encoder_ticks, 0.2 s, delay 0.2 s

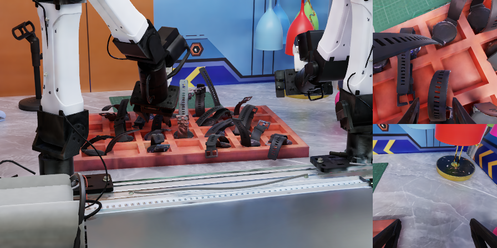R joints 4 89 19 46 11 3, 374 -317 82, 91 -15 -40, -14 -99 4, 96. L joints -49 92 46 -12 -18 -19, 277 69 50, 55 -16 -82, -40 -91 -9, 46. Camera -1071 299 471, 93 -21 -30, -22 -98 0
2088,3060,2266,2570,2173,2079,96,1491,3095,2568,1906,1847,1836,46

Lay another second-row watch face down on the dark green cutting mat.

2088,3060,2266,2570,2173,2079,96,1492,3098,2572,1902,1851,1836,15
